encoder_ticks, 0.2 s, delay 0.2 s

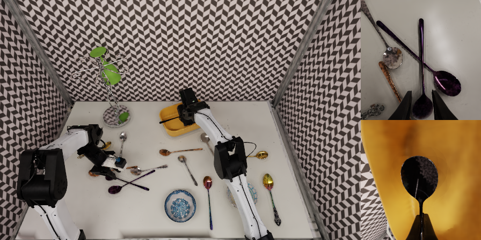R joints 23 151 141 -43 0 90, 599 -55 61, 55 22 -81, -74 -32 -59, 5. L joints 0 110 75 -68 27 111, 292 230 50, -22 -45 -86, -94 32 8, 28. Camera -88 -41 889, 62 0 -78, 0 -100 0
2305,3765,3657,1556,2050,3067,5,2044,3303,2898,1271,2352,3314,28

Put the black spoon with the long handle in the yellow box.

2298,3777,3657,1531,2071,3050,0,2044,3303,2898,1271,2352,3314,28
